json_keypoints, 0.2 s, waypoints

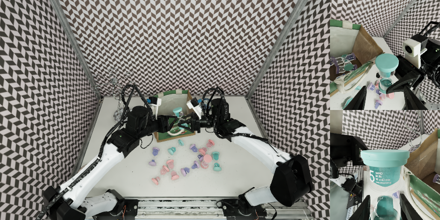R 307 -7 278, 12 96 -24, 87 -22 -44, 38. L 296 45 325, 59 -74 -32, -50 -64 59, 56. Camera -112 62 883, 63 1 -77, 0 -100 -1
{"right": {"points": [292.0, -122.9, 306.2, 281.6, -0.9, 290.4, 332.1, -13.7, 264.9]}, "left": {"points": [225.4, 134.2, 363.8, 276.9, 20.5, 347.7, 314.6, 69.2, 303.2]}}

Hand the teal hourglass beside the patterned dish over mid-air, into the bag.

{"right": {"points": [292.0, -122.9, 305.9, 290.1, -3.1, 285.7, 323.4, -11.5, 268.9]}, "left": {"points": [238.1, 118.5, 360.6, 290.5, 4.9, 345.9, 328.4, 53.8, 301.2]}}
